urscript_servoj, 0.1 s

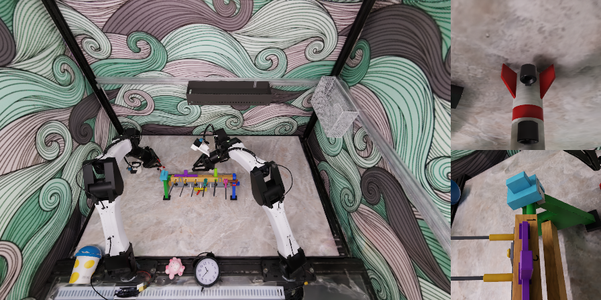R joints 29 137 118 -45 -62 -28, 397 80 152, -23 87 -43, 88 0 -48, 35. L joints 9 130 106 -55 27 -115, 488 293 70, 24 -43 -87, 87 49 0, 44. Camera -134 -53 896, 65 -1 -76, 0 -100 1
servoj([0.5011, 2.3978, 2.0671, -0.7830, -1.0749, -0.4849]) # right
rq_move(160) # right
servoj([0.1490, 2.2693, 1.8528, -0.9567, 0.4736, -1.9996]) # left
rq_move(136) # left

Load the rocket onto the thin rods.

rq_move(157) # right
servoj([0.1486, 2.2802, 1.8501, -0.9377, 0.4745, -2.0000]) # left
rq_move(135) # left
